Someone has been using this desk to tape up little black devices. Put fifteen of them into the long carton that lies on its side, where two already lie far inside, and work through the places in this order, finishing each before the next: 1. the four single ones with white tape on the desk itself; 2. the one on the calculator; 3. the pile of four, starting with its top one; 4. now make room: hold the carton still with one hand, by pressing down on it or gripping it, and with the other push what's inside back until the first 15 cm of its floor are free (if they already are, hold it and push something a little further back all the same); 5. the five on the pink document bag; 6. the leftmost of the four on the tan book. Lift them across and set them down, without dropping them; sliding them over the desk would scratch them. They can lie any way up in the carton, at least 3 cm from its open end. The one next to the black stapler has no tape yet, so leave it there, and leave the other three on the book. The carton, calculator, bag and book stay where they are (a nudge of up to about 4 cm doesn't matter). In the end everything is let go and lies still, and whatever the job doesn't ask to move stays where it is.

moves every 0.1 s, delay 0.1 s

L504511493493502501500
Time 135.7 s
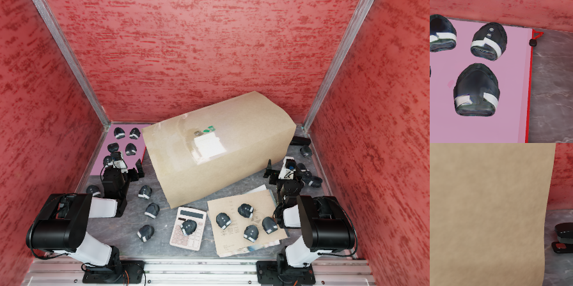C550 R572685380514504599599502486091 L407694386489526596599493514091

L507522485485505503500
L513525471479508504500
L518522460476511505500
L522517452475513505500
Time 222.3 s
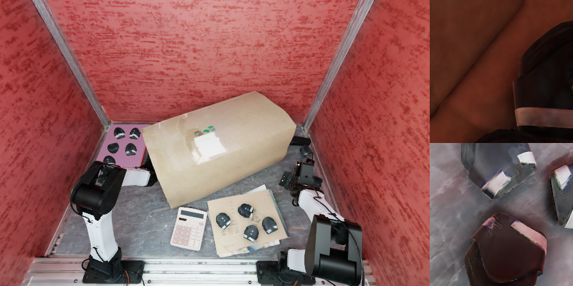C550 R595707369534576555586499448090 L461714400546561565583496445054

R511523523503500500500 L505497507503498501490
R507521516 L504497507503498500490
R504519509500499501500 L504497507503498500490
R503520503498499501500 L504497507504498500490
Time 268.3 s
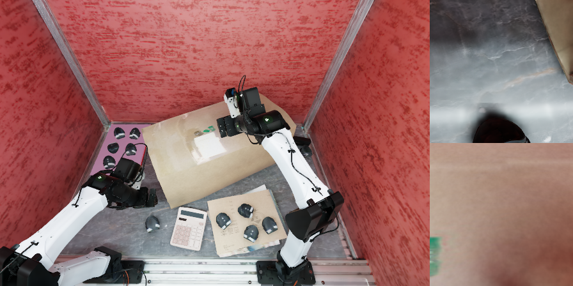C550 R514639391470566569591499541080 L436693335516596521598483505089

R501498501 L491496476500488511500
R501499501 L492494477502489510500
R501499501 L492492479503490510500
L492491480504491510500
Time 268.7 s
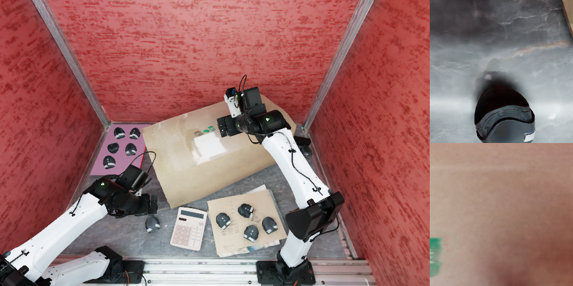C550 R514639391469566569591500541080 L437691328508597521599489510089

L493490482505492511500
L494488484506494510500
L494487485507495510500
L498488487507499507500
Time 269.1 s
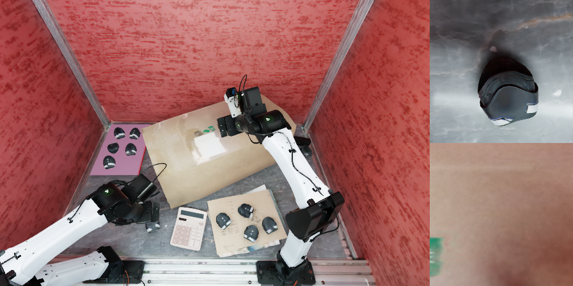C550 R514639391469566569591500542080 L439689321500597523600498510089

L503489489507502504500
L501491495506501502500
L497493500505499501500
L493494504505497502500
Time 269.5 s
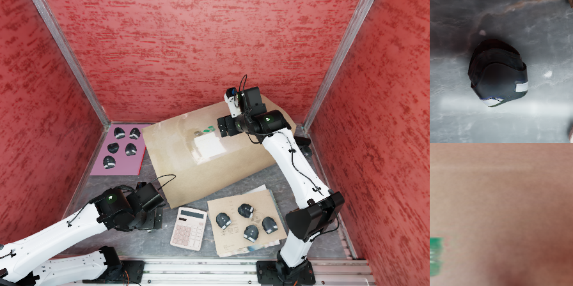C550 R514639391469566569591500542080 L441688319500597524600498506089

L492495504505498502500
L492495504505498502500
L493495503504499502500
L494496503504499501500
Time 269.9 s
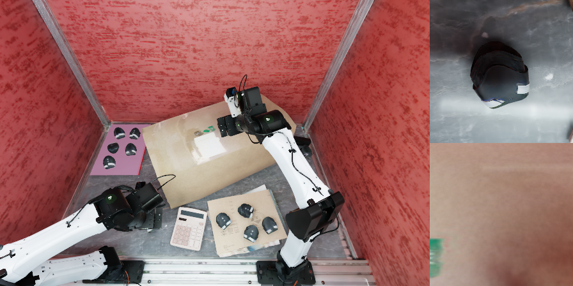C550 R514639392469565569591500542080 L441687319499596526600499507089

L496497502
L498499501
hold
hold
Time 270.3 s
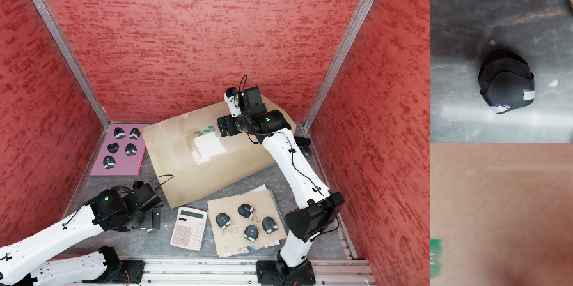C550 R514639392469565569591500542080 L439686320498596529600499508089

hold
hold
L502502507506495500500
L503503514513489499500
L506512516522486498500
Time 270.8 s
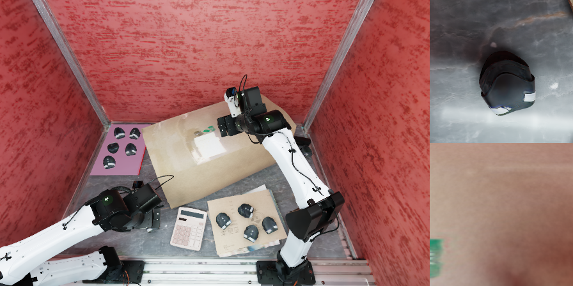C550 R514639392469565569591500542080 L440687321497594535599499512089

L507520516528484497500
L511532512530488496500
L514537511531492494500
L512541510524498496500
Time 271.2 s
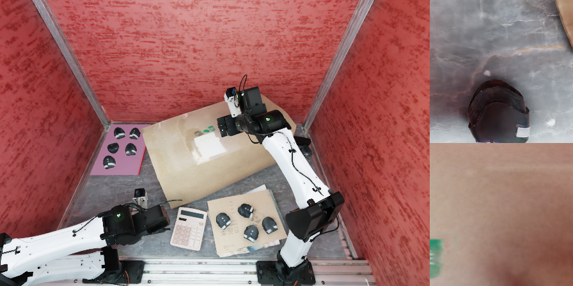C550 R514639392469565569591500542080 L442697321495583555599497515089

L510542511516503499500
L508536513508503499500
L506531514503503499500
L504524515
